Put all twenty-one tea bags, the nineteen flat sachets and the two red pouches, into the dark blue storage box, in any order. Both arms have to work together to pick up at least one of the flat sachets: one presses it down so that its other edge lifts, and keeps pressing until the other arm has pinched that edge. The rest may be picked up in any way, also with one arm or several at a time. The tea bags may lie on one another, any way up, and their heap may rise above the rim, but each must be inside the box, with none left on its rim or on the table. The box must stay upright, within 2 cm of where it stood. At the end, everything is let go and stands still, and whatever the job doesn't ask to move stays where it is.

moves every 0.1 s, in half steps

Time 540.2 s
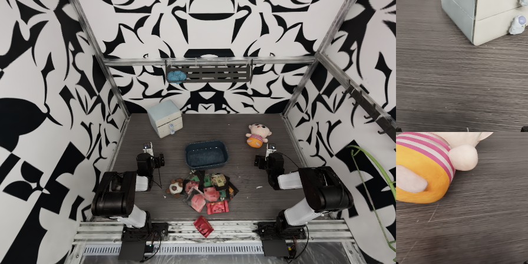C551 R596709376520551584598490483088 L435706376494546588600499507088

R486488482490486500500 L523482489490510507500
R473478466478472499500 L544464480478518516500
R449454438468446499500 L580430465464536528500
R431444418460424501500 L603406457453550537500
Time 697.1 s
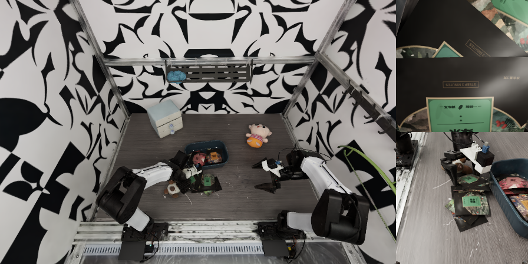C551 R559675327408539508509499600086 L486720339533594510545493411079

L497506498496498502495
L498506496496498502495
L498506496496498502495
L498506496496498502495
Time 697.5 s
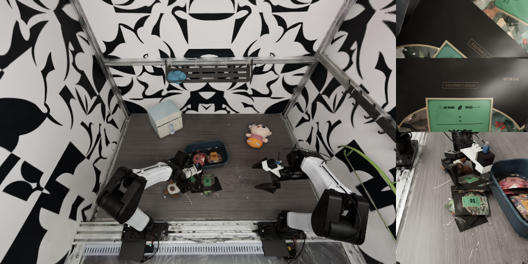C551 R559675327408539508509499600086 L486720339533594510545493411077

L498506496496498502509
L499506494
L499506494
L498506496
L498506496
L498506496
L498506496
L498506496
L514498481
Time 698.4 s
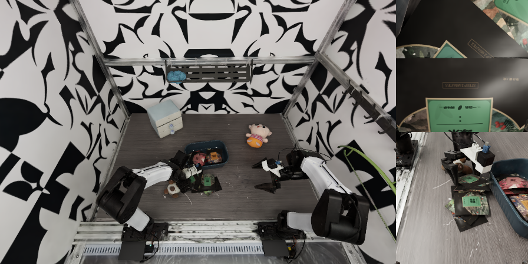C551 R559675327408539508509499600086 L486720339534594510545493411077

L530490465
L541480453
L548470444
L532436464500494503500
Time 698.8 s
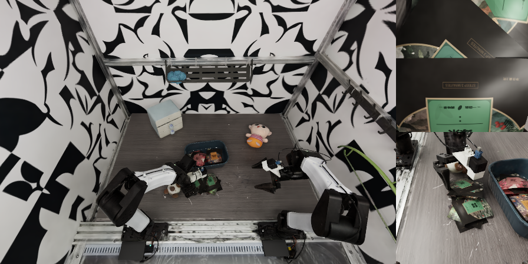C551 R559675327408539508509499600086 L492719331533594506542491410078

L516406485503492502500
L505370506506490502500
L500352510506492502500
L503338517505496506500
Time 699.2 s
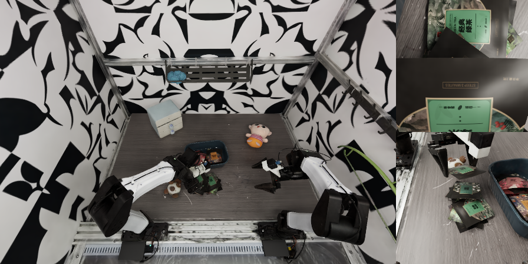C551 R559675327408539508509499600086 L496700333535593509544492411078

L506330526502498511500
L530376574503502517500
L551436614502504524500
L561496636499506529500
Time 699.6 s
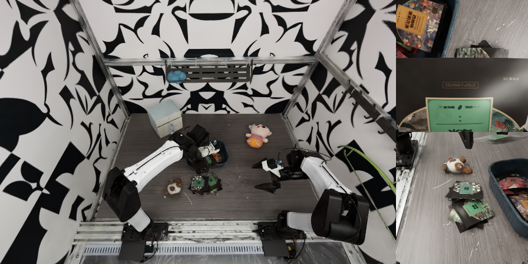C551 R559675327408539508509499600086 L506681348532594511543496410078

L564512650502506528500
L557504643508506523500
L550496628511508518500
L524528579508506516500
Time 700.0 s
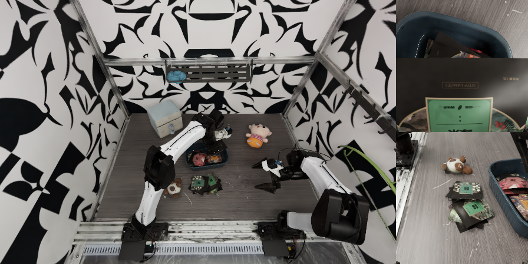C551 R559675327408539508509499600086 L520685373526596512540501409078

L504562542502504514500
L486588512501502513500
L489594509501500508500
L495578514506500505500
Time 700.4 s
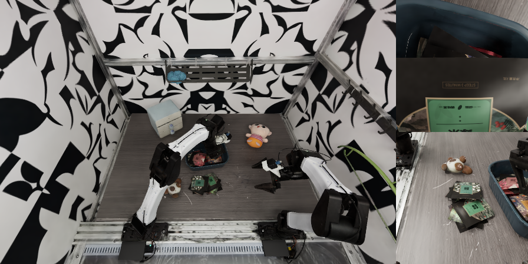C551 R559675327408539508509499600086 L519699373519598507539499408078

L502552521513500499500
L506522526514500498500
L503506522511500498500
L502492521511500498500
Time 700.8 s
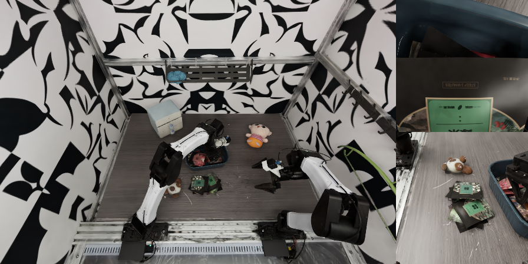C551 R559675327408539508509499600086 L519705374520598509539500408078

L498492516509500501500
L496492512506500502500
L496494509506498502500
L496494509506498502500
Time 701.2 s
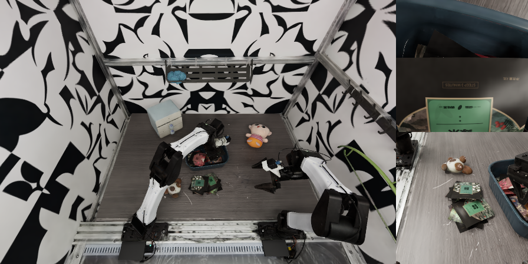C551 R559675327408539508509499600086 L520705375520597510538502408078

L497494508
L498494503
L499494502
L500494500
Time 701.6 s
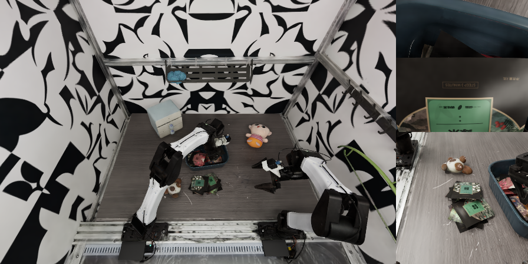C551 R559675327408539508509499600086 L519705376519597512539504408078

L500494500
L501494498
L501494498
L501494498
L501496498
L501494498
L501496498
L501496498
L501496498
L500496500
L501496498
L501494498
L500496500
hold
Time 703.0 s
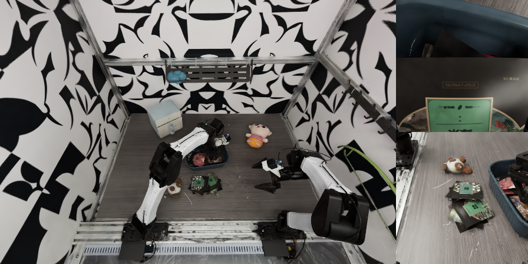C551 R559675327408539508509499600086 L519704376520597512539504408078

hold
hold
hold
L500500500500500500514
L500500500500500500510
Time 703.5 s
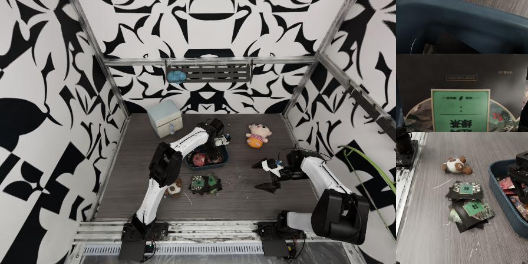C551 R559675327408539508509499600086 L519704376520597512539504408084

L500500500500500500507
hold
hold
hold
L501470498
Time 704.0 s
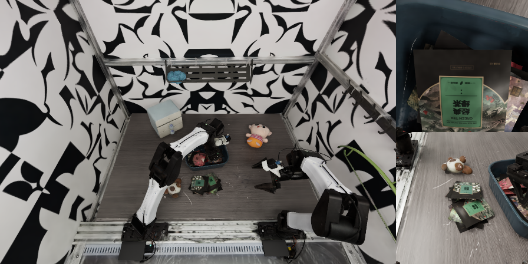C551 R559675327408539508509499600086 L519704376520597513539504408087

L501442498
L479422465498514503500
L461416432498528506500
L430438379493548512500
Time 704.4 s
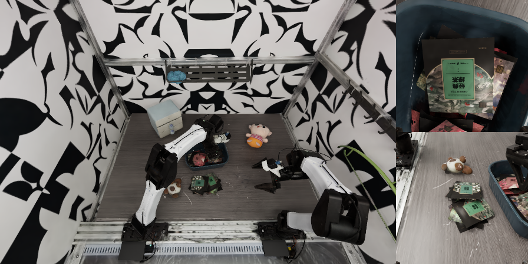C551 R559675327408539508509499600086 L516693371520597513534505406087

L413462348488562516500
L411482344485568517500
L422490349487570515500
L444496377487562511500
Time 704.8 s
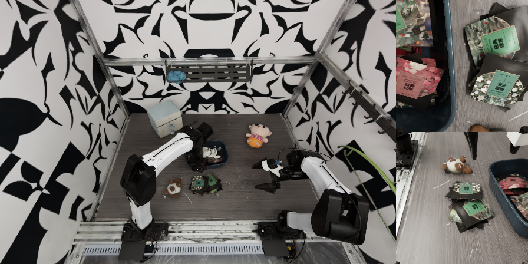C551 R559675327408539508509499600086 L502688351516599505511503401087

L459498401490552507500
L478502439490536503500
L492508464490524503500
L500510480493514502500
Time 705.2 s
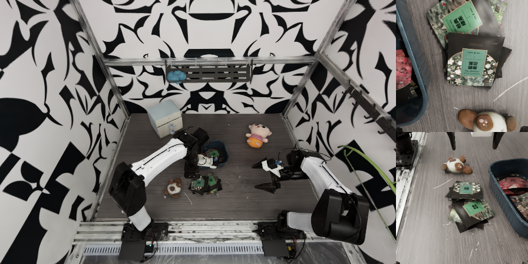C551 R559675327408539508509499600086 L496686341514599501492502400087

L502510484493510502500
L503510485493508502500
L505508486493508502500
L504506488493506502500
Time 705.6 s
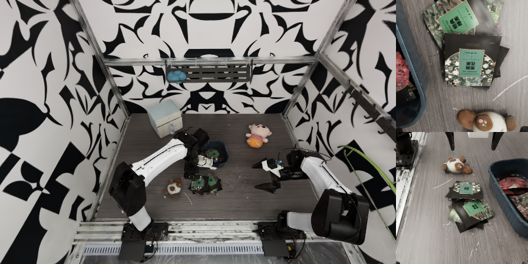C551 R559675327408539508509499600086 L496687340514599499490501401087

L503506490493504502500
L501506496
L501506498
L503504502
